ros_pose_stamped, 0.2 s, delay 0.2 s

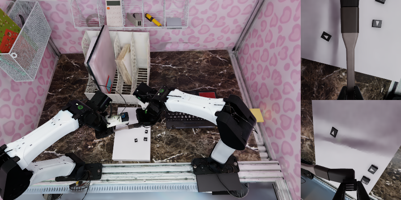R 176 15 112, -9 42 -90, 17 -89 -43, 16. L 154 149 112, 4 -26 -96, -98 -22 1, 10. Camera -137 -27 875, 50 0 -87, -4 -100 -2
right_pose: {position: {x: 0.1761, y: 0.0147, z: 0.1121}, orientation: {x: -0.971, y: -0.093, z: 0.025, w: 0.218}}
right_gripper: {position: 0.0156}
left_pose: {position: {x: 0.1536, y: 0.1494, z: 0.1119}, orientation: {x: 0.773, y: -0.620, z: 0.100, w: 0.088}}
left_gripper: {position: 0.0097}

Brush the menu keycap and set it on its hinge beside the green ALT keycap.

right_pose: {position: {x: 0.1758, y: 0.0149, z: 0.1121}, orientation: {x: -0.971, y: -0.093, z: 0.025, w: 0.218}}
right_gripper: {position: 0.0105}
left_pose: {position: {x: 0.1463, y: 0.1485, z: 0.1113}, orientation: {x: 0.768, y: -0.626, z: 0.099, w: 0.092}}
left_gripper: {position: 0.0000}
